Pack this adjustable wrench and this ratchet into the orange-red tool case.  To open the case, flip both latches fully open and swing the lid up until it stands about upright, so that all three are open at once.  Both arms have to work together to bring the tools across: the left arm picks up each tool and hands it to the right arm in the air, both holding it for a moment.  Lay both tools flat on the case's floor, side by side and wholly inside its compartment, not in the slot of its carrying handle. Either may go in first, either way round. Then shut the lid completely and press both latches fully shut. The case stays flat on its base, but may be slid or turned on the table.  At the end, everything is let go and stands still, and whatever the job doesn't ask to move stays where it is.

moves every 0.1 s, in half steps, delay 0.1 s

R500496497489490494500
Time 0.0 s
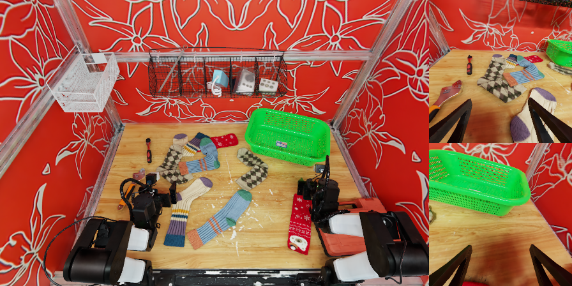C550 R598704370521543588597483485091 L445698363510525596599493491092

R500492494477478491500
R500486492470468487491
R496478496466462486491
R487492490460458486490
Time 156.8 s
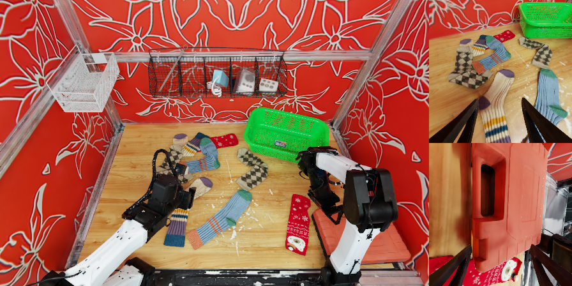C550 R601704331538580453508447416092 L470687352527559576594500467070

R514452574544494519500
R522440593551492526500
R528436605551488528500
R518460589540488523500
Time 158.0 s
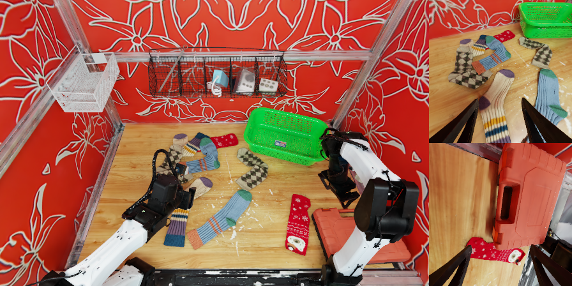C550 R607692344524594474517470406092 L470687352527559576594500467070

R500500520508500500500
R501500510
R501498504
hold
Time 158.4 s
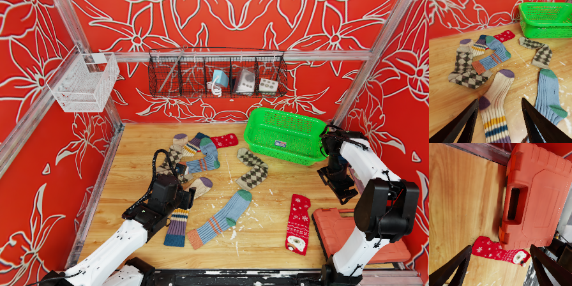C550 R607692347524595480518475405092 L470687352527559576594500467070

hold
hold
hold
hold
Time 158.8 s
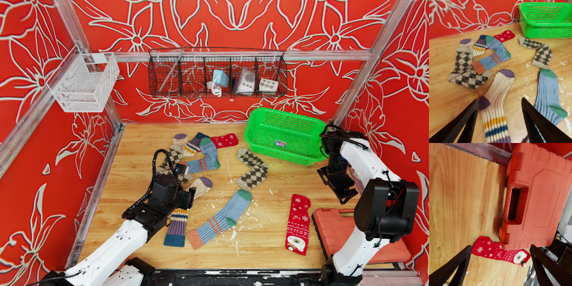C550 R607692347524595480518475405092 L470687352527559576594500467070

hold
hold
hold
hold
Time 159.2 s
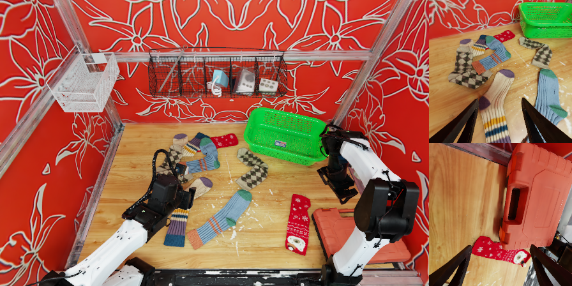C550 R607692347524595480518475405092 L470687352527559576594500467070

hold
hold
hold
hold
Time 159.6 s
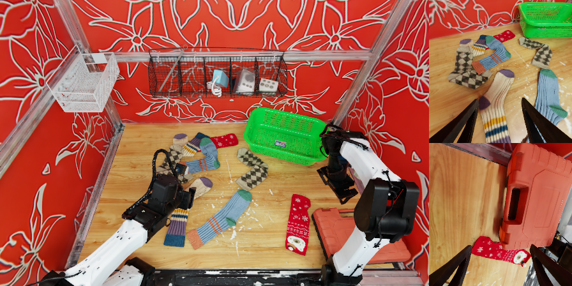C550 R607692347524595480518475405092 L470687352527559576594500467070

done
